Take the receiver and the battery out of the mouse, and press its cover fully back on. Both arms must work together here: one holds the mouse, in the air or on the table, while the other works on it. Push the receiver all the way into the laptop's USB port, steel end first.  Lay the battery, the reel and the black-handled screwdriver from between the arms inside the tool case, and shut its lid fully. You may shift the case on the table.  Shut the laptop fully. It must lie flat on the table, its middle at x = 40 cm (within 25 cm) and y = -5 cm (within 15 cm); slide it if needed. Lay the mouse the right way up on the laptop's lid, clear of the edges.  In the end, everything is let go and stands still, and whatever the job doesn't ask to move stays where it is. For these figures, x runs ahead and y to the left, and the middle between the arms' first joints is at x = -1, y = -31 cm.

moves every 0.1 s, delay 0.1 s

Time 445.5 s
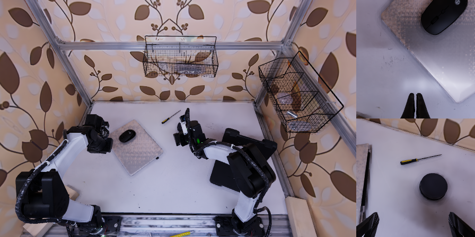C550 R503696392466557575592502540091 L409693361497595531600503498000

R516514523492501495500 L482472480511493501500
R516513526492501496500 L481474476511492501500
R516512525493501496500 L483473477510492501500
R511513516494500497500 L489478485508495501500
R504518511495499497500 L494483491505497501500
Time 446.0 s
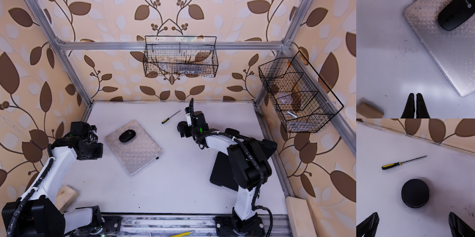C550 R509696402473562573594501534091 L402688353494592540600503508000

R500522508495498498500 L497487495504499501500
R499523509496498498500 L498487497504499501500
R499521510497498499500 L498487497504499501500
R500517511 L498486498504499501500
R500514512 L498487498504499501500
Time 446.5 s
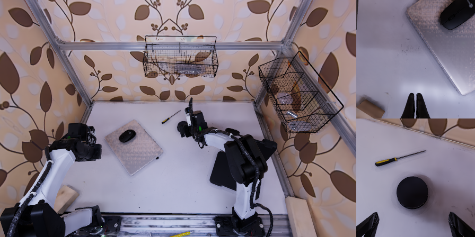C550 R510701404474566571594501534091 L402687351493591540600503509000

R499512513 L498490500503499501500
R498511513 L498493501
R498509512 L498495502
R498506511 L499496503
R499504510 L499496503
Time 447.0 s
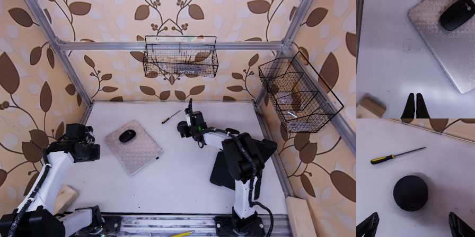C550 R510704405474567570594501534091 L401685350492590542599504510000

R499504509 L500498502
R499505509
R499505508
R499505506
R499502503
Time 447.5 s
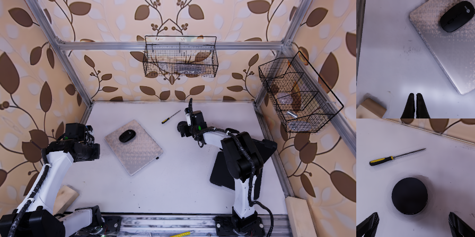C550 R510705407474566570594501535091 L401684351492590543599504511000

R499499502
R499498502
hold
hold
R501502499
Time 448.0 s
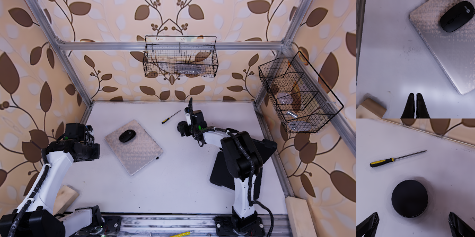C550 R509705408473566570593501536091 L401684351492590543599504511000

R501502499
R501502499
R501502499
R500502499
R500502499
R496508501
R492515504499499499500
R489519507
R487518509
R488512510
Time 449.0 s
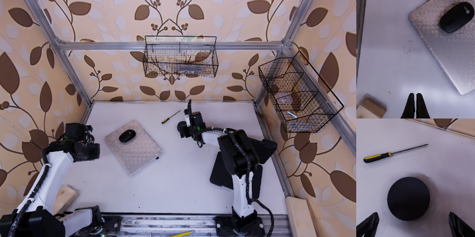C550 R509711409473568568593501536091 L401684351492590543599504511000

R487507511503499501500
R490501508503499501500
R491500508503499501500
R491500507
R491502508
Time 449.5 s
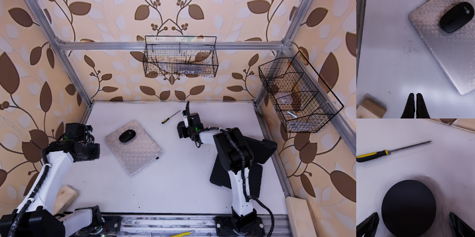C550 R507716412473567569593501536091 L401684351492590543599504511000

R492501505
R493502504
R493501505
R492502506
R492503505
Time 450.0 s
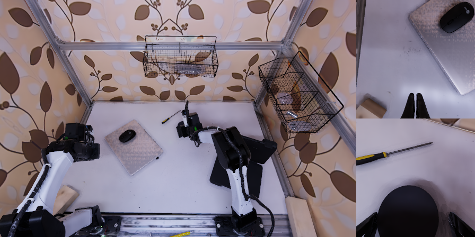C550 R506718414473567569593501536091 L401684351492590543599504511000

R493502503
R494499501
R494497501
R494496501
R494497501
R495497500
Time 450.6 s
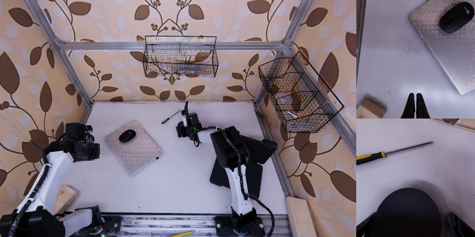C550 R505719415473567569593501536091 L401684351492590543599504511000

R495498500
R497499500
hold
hold
hold
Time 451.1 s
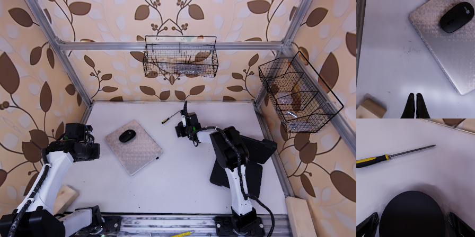C550 R504718415472566570593501537091 L401684351492590543599504511000

hold
R501501500500500500494
R500501500500500500494
R500500500500500500488
R501500500500500500488
R501500500500500500488
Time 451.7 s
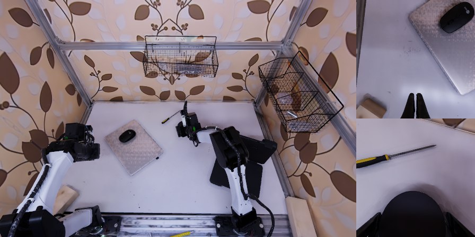C550 R504718415472566570593501537080 L401684351492590543599504511000

R500500500500500500488
R500500500500500500494
R500500499500500500494
R500500500500500500494
R501500500500500500504
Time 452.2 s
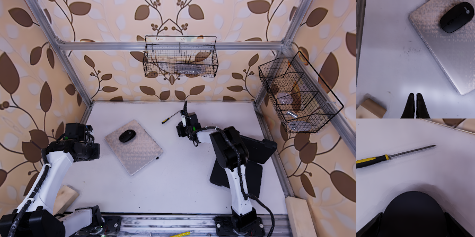C550 R504718415472566570593501537077 L401684351492590543599504511000

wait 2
R500485499
R501470499
R505459487500503500500
R509449475500506500500
R512452464502509500500
R514467456501511501500
R516486453500512500500
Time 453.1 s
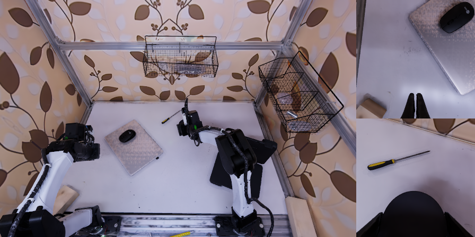C550 R506707409475566571594500534077 L401684351492590543599504511000

R519495454499514500500
R519491458501515501500
R518483461504515502500
R518479463506515503500
R519480462506515503500
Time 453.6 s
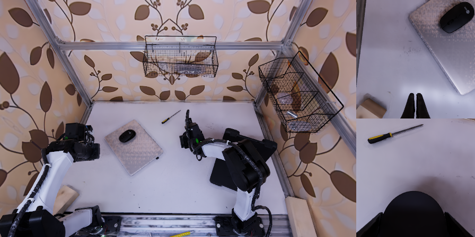C550 R511709389485570570598498522077 L401684351492590543599504511000

R520483462505516502500
R520486461504516502500
R521488459503516501500
R524492457502516501500
R526494455501517500500
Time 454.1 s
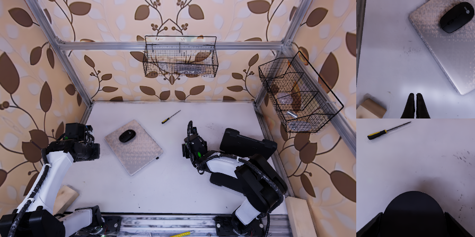C550 R516704373494566574600500509077 L401684351492590543599504511000

R528496455501517499500
R529497455500517499500
R538499459500518498500
R546501463500519498500
R547502468500518497500
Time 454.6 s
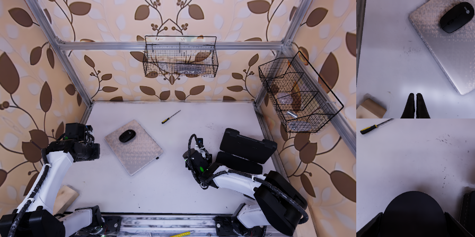C550 R522703357503566575600502495077 L401684351492590543599504511000

R551503474500517497500
R553503480500516497500
R550503484500514497500
R552503486499514496500
R552503486499513496500
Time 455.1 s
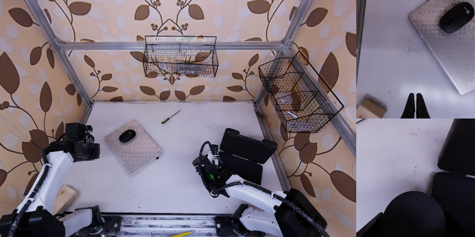C550 R537703350515566574598503478077 L401684351492590543599504511000

R548504487499512496500
R548509487498510496500
R545512489498508496500
R537513490497506496500
R522516498498502497500
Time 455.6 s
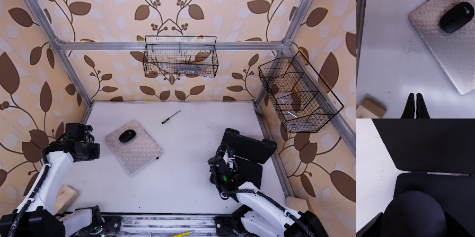C550 R556704347528565570592502462077 L401684351492590543599504511000

R510517504
R506519507
R504512505
R501507506
R501507504
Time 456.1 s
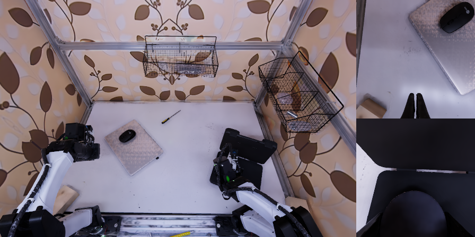C550 R560711349530567568592499461077 L401684351492590543599504511000

R503511502
R503510501
R503506501
R502506501
R503507499
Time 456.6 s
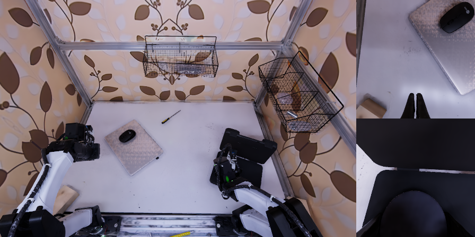C550 R560714350529566569592499462077 L401684351492590543599504511000

R503509498
R503506497
R503502498
R503501498
R503501497
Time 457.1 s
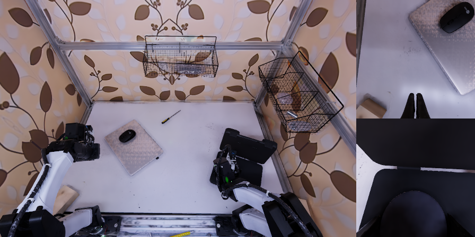C550 R559716351529566569592500462077 L401684351492590543599504511000

R504502496
R504502495
R504502496
R502500498
hold
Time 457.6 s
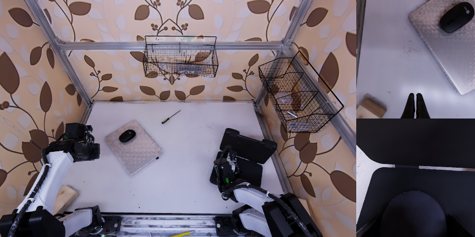C550 R560716350529566569592500462077 L401684351492590543599504511000

hold
hold
hold
hold
R501500500500501500514
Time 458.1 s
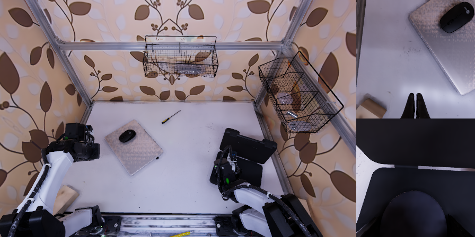C550 R560716350529566570592500462077 L401684351492590543599504511000

R501500500500501500506
hold
hold
hold
hold
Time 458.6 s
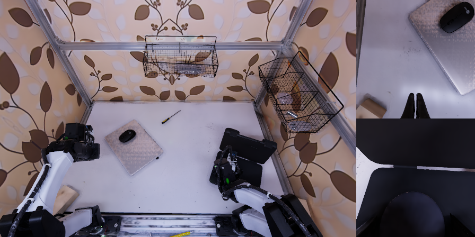C550 R560716350530565570592500461083 L401684351492590543599504511000

hold
R499489497
R498477495
R495465491
R492460488499499500500
R485467474494496499500
R481474463490494498500
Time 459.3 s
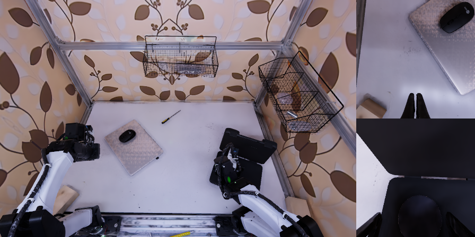C550 R557704349526563573593504463083 L401684351492590543599504511000

R478481459488493497462
R480485460488493496462
R485489466489495496480
R482492472490493496500
R477493478490490495500
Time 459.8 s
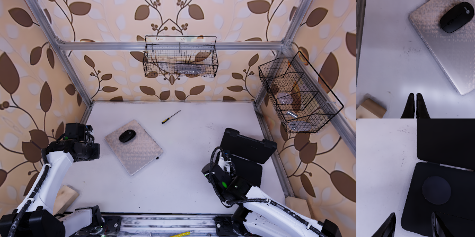C550 R543694337513569571598502479045 L401684351492590543599504511000

R480496484492491495500
R475496486492488496500
R470498486491485496500
R474497488492487498500
R470497486492485498500
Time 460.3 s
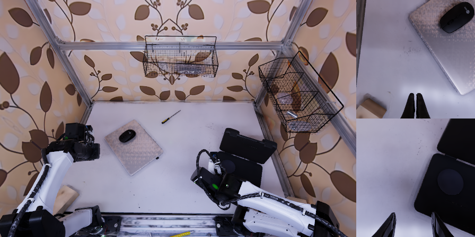C550 R533693332507575565600495496045 L401684351492590543599504511000

R467498483491482497500
R471498484492484497500
R469498482492483496500
R468498479491481495500
R471498480492483496500
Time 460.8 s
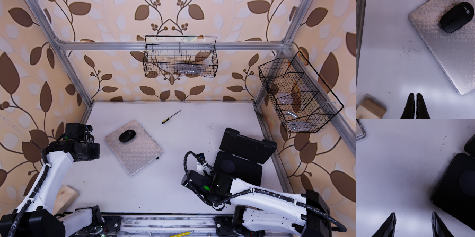C550 R521693327497580560599492515045 L401684351492590543599504511000

R470498477492482496500
R470499474491481495500
R474499476492483495500
R473498474492483495500
R473498470492482494500
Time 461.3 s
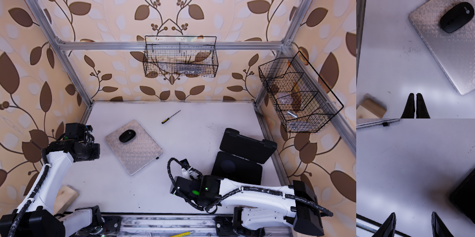C550 R508693319488585551592490537045 L401684351492590543599504511000

R476498472493483494500
R477499469492483494500
R478499467492482493500
R480499468492483494500
R480499465492482493500
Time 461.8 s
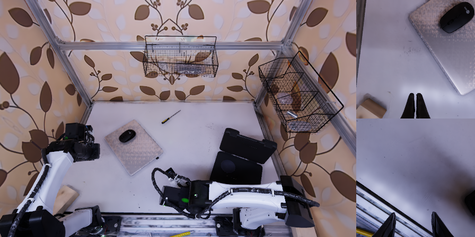C550 R497692308483589542582489556045 L401684351492590543599504511000

R481499463492482493500
R483499464493483493500
R484500462493483493500
R486500460493482492500
R488500462493483492500
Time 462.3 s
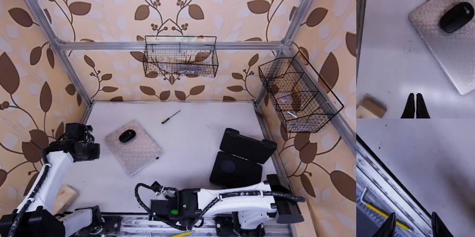C550 R488691295480592532568489573045 L401684351492590543599504511000

R489499459493482492500
R491499457493482491500
R493499458494483491500
R494500457494482491500
R498501456494482490500
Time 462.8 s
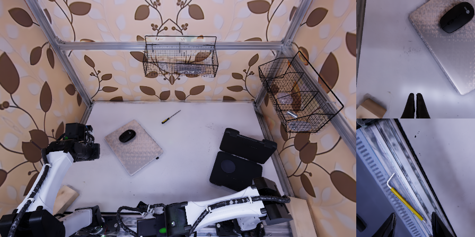C550 R482691280480595522550491586045 L401684351492590543599504511000

R499500457494483491500
R500500455494483491500
R502500454494482490500
R504500455495483490500
R507500454495482489500
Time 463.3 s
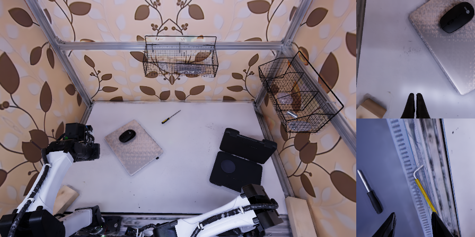C550 R478690263482598513530493595045 L401684351492590543599504511000

R510501454495482489500
R511500455496483489500
R512511459496484490500
R513519465497486490500
R513523472497488491500
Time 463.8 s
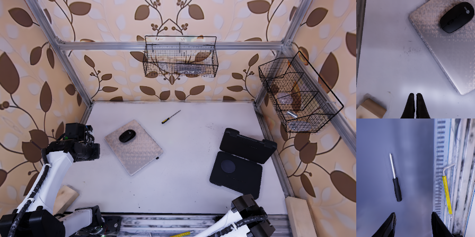C550 R479691246487599505509496600045 L401684351492590543599504511000

R510520480498492492500
R508520487498494494500
R507521492498496495500
R507522495499497495500
R507521495499498496500
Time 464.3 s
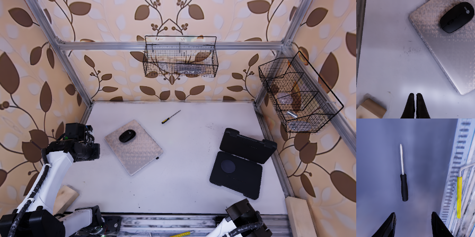C550 R480697241492600503502497600045 L401684351492590543599504511000

R506518494499498496500
R506516495499498496500
R505515494499498496500
R506516495499498496500
R507516495499498496500
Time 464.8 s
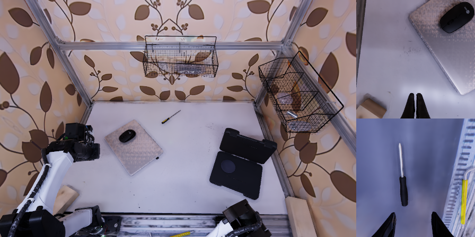C550 R480701241491600503502497600045 L401684351492590543599504511000

R508513496499498496500
R507510495499498496500
R507507495499498496500
R507507496500498496500
R508507496500498495500
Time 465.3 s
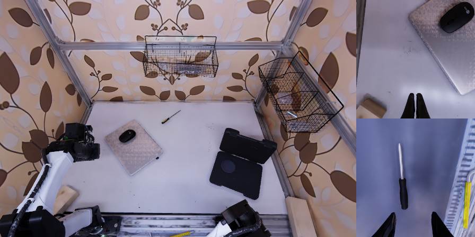C550 R480703240491600502502498600045 L401684351492590543599504511000

R508507496500498495500
R507506497500498496500
R505503499500499497500
R503501500
R503500501
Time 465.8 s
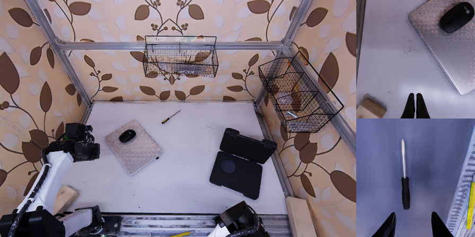C550 R481705239493600501500499600045 L401684351492590543599504511000

R502500501
hold
hold
hold
hold
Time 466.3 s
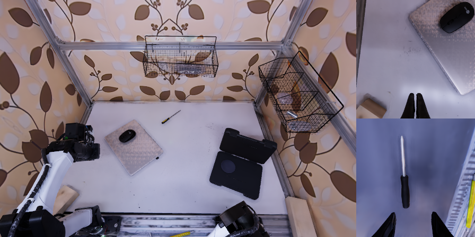C550 R482705239495600502500498600045 L401684351492590543599504511000

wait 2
R499508495
R500517490
R501525486
R501528486
R498520490
R496516493499502503500
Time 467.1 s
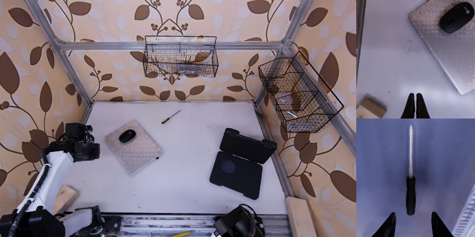C550 R484712236497600503497497600045 L401684351492590543599504511000

R495514495498503503500
R496513497499502502500
R497513498499502502500
R497512499
R498511500
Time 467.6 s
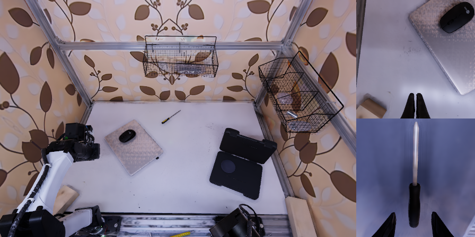C550 R483716234496600502497497600045 L401684351492590543599504511000

R498511499
R498512499
R498512500
R498510500
R499506500
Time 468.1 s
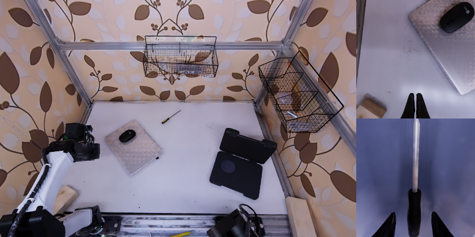C550 R483720234496600502497498600045 L401684351492590543599504511000

R498504500
R499503500
R499503500
R500503500
R500503500
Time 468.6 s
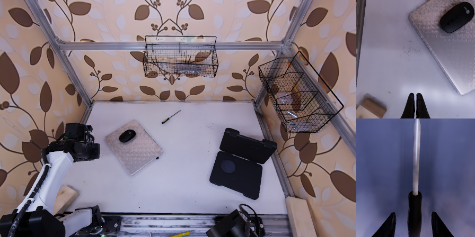C550 R483721234495600502498498600045 L401684351492590543599504511000

hold
hold
hold
R500500501501500500494
R500500501501500500494
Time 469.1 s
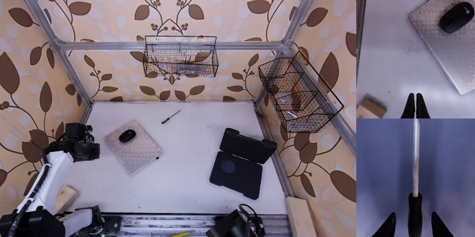C550 R483721234495600501499499600043 L401684351492590543599504511000

R500500501501500500488
R500500501501500500488
R499500501500500500488
R500499500500500500488
R500499500500500500488
